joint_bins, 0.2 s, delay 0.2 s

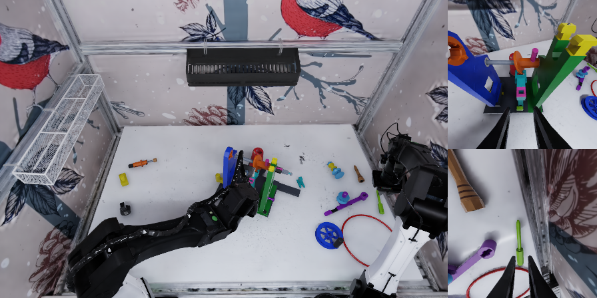R joints -26 119 92 -58 11 -11, 355 -513 58, -3 -20 -98, -26 -95 20, 20. L joints -55 86 51 2 -27 -18, 302 -4 179, 81 -35 -48, -40 -92 1, 35. Camera -126 71 876, 65 0 -76, -1 -100 0

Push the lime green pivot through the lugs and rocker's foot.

128 128 129 127 128 128 54 128 128 128 128 128 128 97
